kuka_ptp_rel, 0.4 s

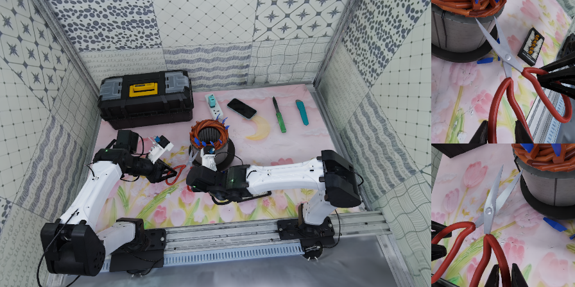R joints 76 90 64 -25 31 66, 172 70 167, 60 41 -69, 14 -90 -42, 10. L joints -8 62 47 -58 43 29, 193 163 172, 11 -73 -68, -72 -53 45, 25. Camera -192 20 930, 54 -2 -84, -7 -100 -2

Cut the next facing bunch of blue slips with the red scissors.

R: PTP_REL {A1 0.07, A2 -0.28, A3 -0.14, A4 -0.27, A5 -0.37, A6 -0.06}
R: GRIP(0.0)
L: PTP_REL {A1 -0.90, A2 -0.29, A3 -1.00, A4 1.91, A5 -0.77, A6 -1.72}
L: GRIP(0.0)
